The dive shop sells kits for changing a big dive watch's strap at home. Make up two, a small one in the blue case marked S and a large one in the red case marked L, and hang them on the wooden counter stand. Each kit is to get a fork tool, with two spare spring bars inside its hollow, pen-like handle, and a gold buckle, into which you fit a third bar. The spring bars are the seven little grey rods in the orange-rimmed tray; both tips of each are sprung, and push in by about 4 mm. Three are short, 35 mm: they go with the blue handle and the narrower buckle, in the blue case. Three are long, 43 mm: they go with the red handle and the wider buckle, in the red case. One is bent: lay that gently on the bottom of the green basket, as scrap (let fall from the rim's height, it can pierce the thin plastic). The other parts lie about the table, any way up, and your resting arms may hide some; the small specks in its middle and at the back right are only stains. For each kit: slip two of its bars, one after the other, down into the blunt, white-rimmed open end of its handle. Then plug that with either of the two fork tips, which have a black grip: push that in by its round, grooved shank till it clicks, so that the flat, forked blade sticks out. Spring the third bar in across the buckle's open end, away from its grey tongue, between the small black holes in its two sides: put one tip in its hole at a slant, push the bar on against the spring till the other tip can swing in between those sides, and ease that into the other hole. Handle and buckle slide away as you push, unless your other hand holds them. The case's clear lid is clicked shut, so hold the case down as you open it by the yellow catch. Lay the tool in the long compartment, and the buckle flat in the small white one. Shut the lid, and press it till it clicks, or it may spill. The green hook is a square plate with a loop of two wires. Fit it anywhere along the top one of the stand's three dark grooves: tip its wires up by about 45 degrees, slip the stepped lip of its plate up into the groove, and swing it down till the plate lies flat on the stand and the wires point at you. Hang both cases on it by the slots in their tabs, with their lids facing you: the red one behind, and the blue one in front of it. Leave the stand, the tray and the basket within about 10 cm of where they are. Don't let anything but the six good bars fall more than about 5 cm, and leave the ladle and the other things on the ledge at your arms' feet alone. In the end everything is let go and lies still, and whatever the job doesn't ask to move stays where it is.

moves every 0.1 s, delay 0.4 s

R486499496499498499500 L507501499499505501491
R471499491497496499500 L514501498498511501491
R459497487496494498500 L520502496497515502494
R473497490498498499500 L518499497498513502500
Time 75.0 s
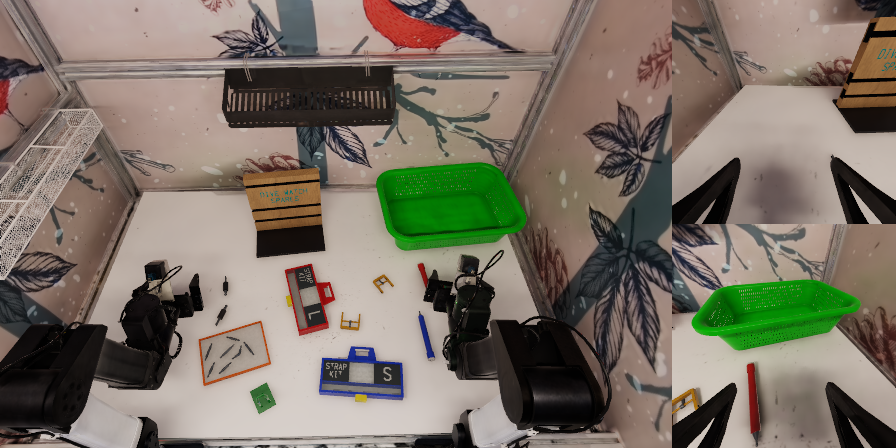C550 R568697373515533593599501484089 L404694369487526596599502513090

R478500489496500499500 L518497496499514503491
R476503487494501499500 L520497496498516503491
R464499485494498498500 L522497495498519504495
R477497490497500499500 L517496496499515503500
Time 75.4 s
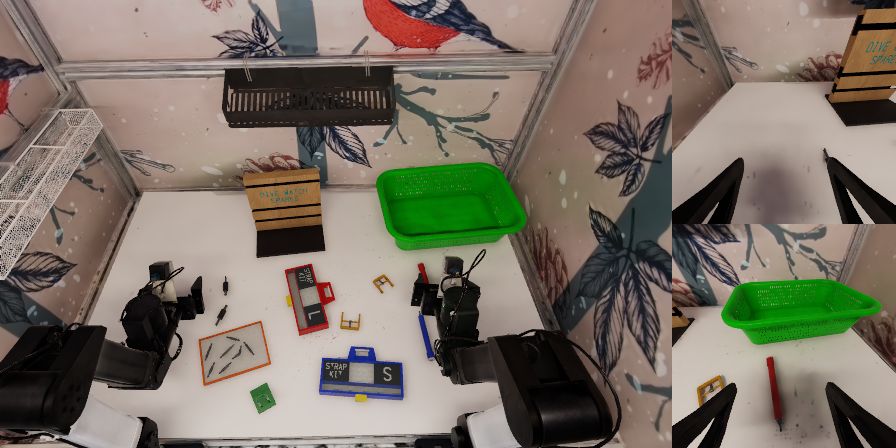C550 R556695371506533594600499494089 L408696368496530595600502504083

R480496492497502499500 L517495497499515503491
R476493493497502499500 L519495497499516503491
R463487492498499499500 L522492497499519503494
R475487496 L517490500501515503500
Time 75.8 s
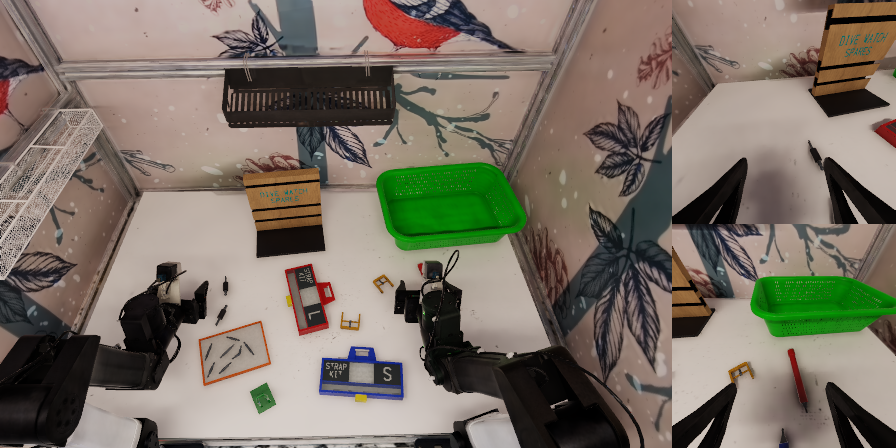C550 R545696366501539592600497501089 L413696367509533594599503490076

R479490495498502499500 L517489501501515503491
R476492493497502499500 L519489501501517503491
R464488490497499499500 L521488500500519503494
R475488495 L516487502502515503500
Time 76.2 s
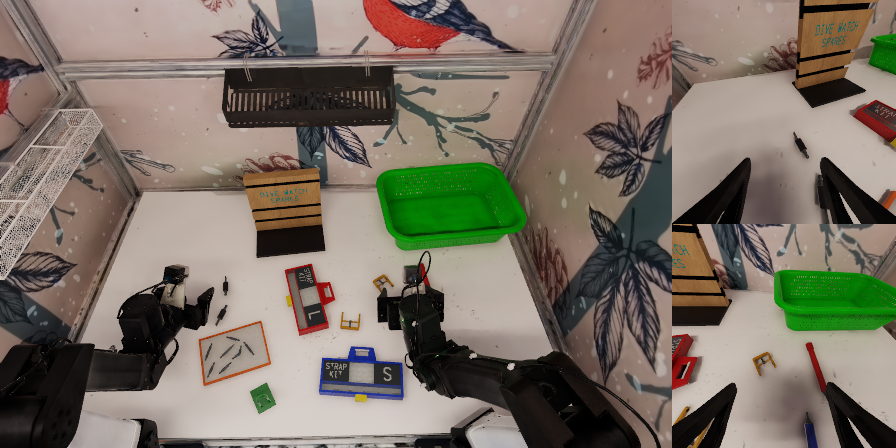C550 R534695363497542591600495506089 L418698364521537590597503476069

R478492494498502499500 L517488500501516503491
R475496492497502498500 L518490499500517503491
R463495489497499498500 L521489499500519503495
R475494494 L516488500502515502500
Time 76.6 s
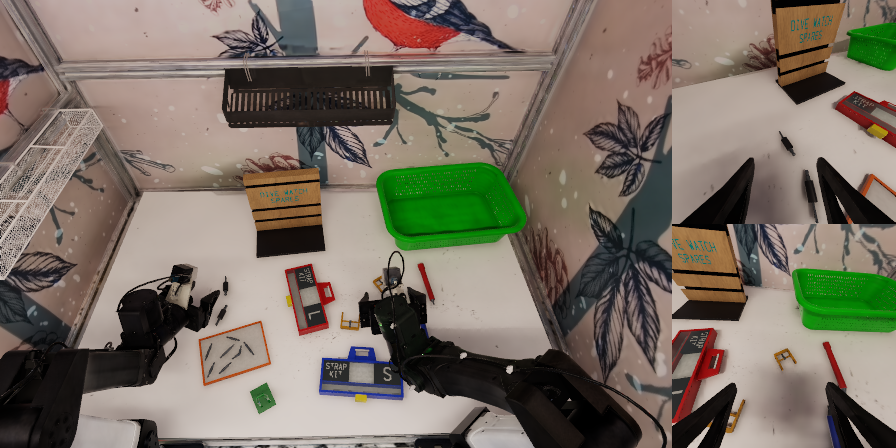C550 R523693360493545589599494511089 L422697364533540586593504463062

R478495494498502499500 L518490498501516502492
R475498493497502498500 L520491497501517502492
R463497490497499498500 L523489498501520502495
R474497493 L519490499501516501500
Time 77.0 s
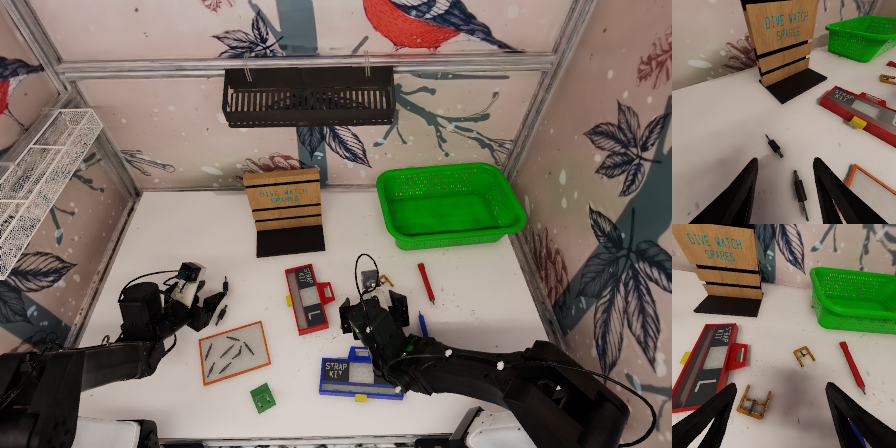C550 R513693356489548587598493516089 L427697363543543579587504450055

R476499493498501499500 L520494497500516501500
R474502492498501498500 L523498494498518502500
R463503490498499498500 L527499494498521502500
R460506489498498498500 L531498495498523502500
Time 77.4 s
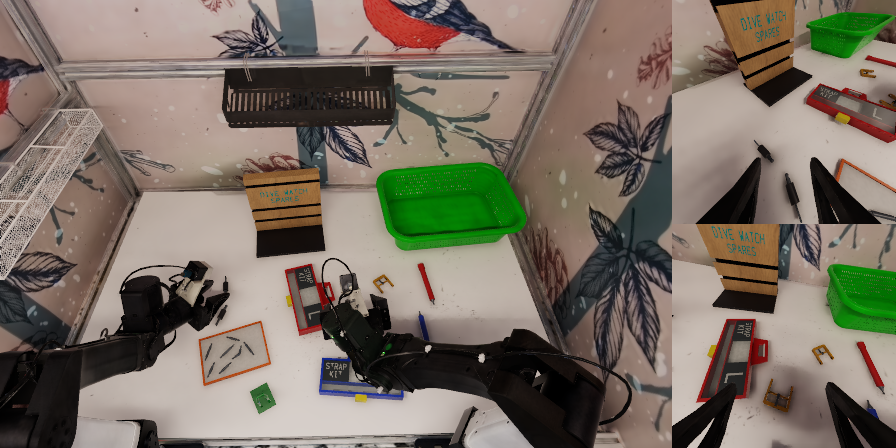C550 R502694353486552584598492521089 L431696363552545573580505440049

R463508489498498498500 L532501493497523502500
R467509491498499498500 L531502492497522501500
R479513495 L535504490496525501500
R490517498 L538506490496527501500
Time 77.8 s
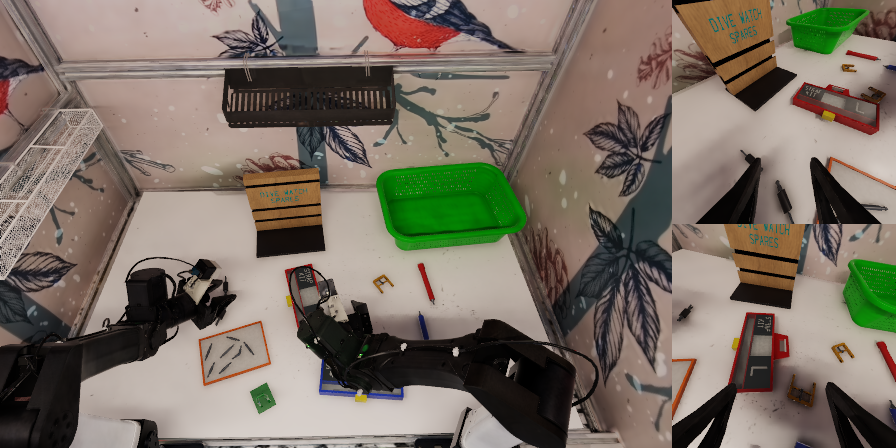C550 R491696349484556581596491526089 L436697362561548563570504429049

R498513501501503500500 L532504492497522501500
R499504502502503501500 L529504491497520500500
R500498501503503502500 L525505490497518500500
R501498501503503501500 L526505492497518500500
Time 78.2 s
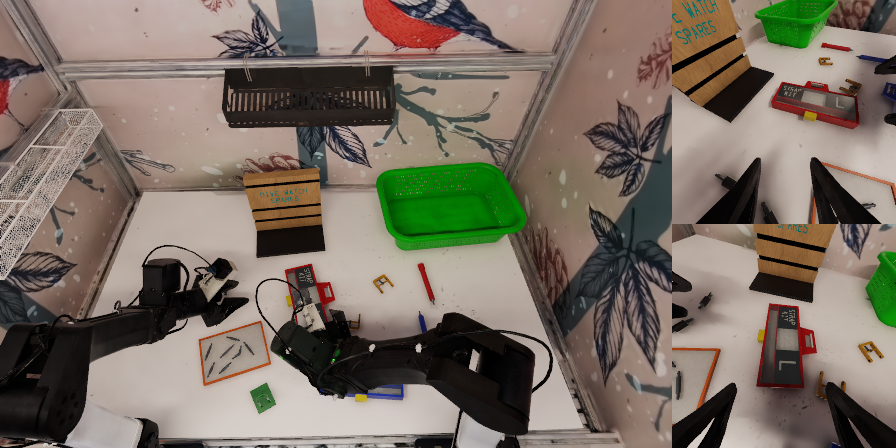C550 R483702346483559579595489529089 L445699361571553546554502416049

R501498501502503501500 L524503493498516499500
R502499500502503500500 L517500493499513498500
R502499500 L514500494499509498500
L512500495499506497500
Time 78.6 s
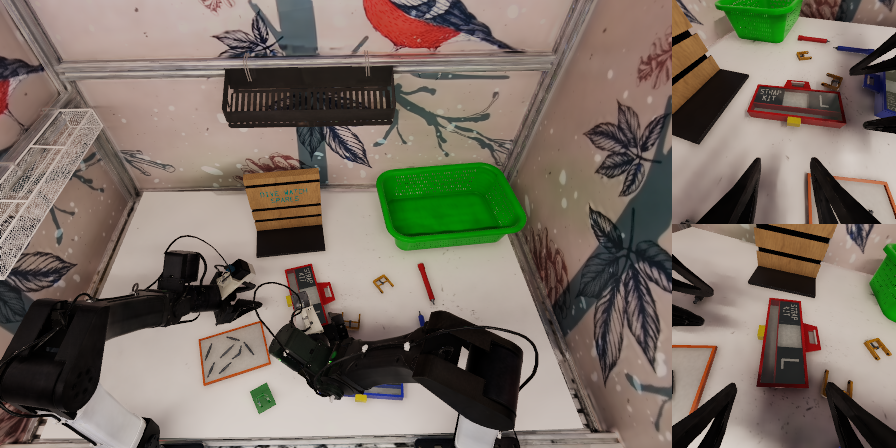C550 R482704347482559579595490529089 L452703360576556533539500408049

L513500497499505497500
L513500499500504497500
L512501501500504497500
L512500502501503497500
